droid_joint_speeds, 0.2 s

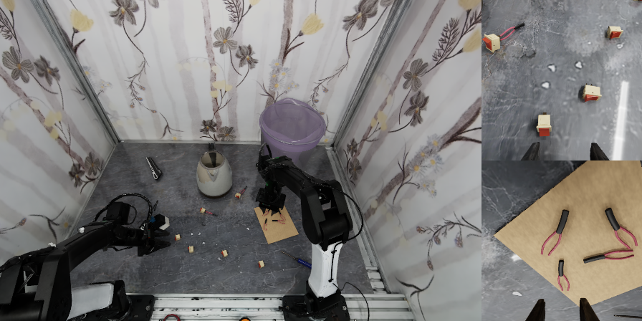R joints 19 113 84 -67 -5 38, 314 -176 66, -15 4 -99, -33 -95 1, 26. L joints 6 73 26 -29 50 68, 203 195 64, 20 -74 -64, -95 -31 7, 35. Camera -114 -52 864, 65 -2 -76, 0 -100 2

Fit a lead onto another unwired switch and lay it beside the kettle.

[0.00, 0.00, 0.00, 0.00, 0.00, 0.00, 0.73, 0.01, 0.04, -0.05, 0.09, 0.02, 0.02, 0.63]
